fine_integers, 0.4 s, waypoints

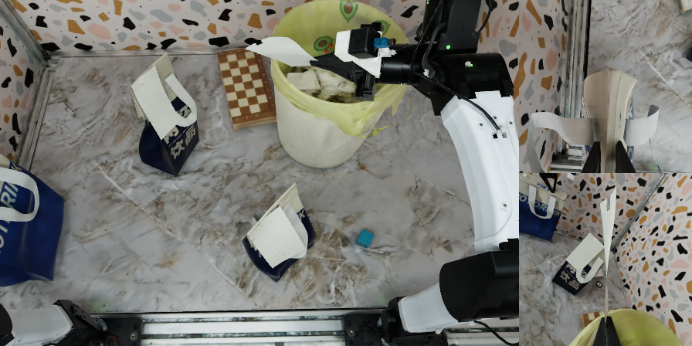R 376 -134 387, 26 94 -23, 88 -13 46, 0. L 256 470 267, 41 2 -91, 10 -100 2, 13. Camera -21 -40 843, 42 0 -91, -2 -100 -1
37584,-13444,38708,-13296,-16744,-15634,45,25551,47013,26690,30674,1569,6602,1259

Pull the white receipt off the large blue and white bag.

42602,-15635,36937,-12721,-17602,-16306,0,25012,46927,25784,30872,1465,6214,4972
